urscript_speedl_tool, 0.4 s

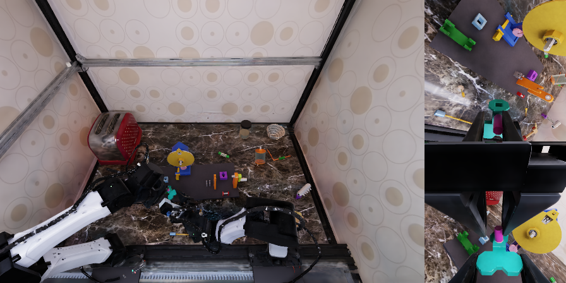R -151 714 310, -60 8 79, 66 -51 55, 45. L -188 695 326, 27 85 46, 64 -51 57, 21. Camera 885, 0 77 64, 100 0 0

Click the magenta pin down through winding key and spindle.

speedl(in_tool([0.000, 0.000, 0.001, 0.00, 0.00, 0.00]), a=5) # right
rq_move(166) # right
speedl(in_tool([-0.001, 0.000, 0.001, 0.00, -0.01, 0.00]), a=5) # left
rq_move(200) # left
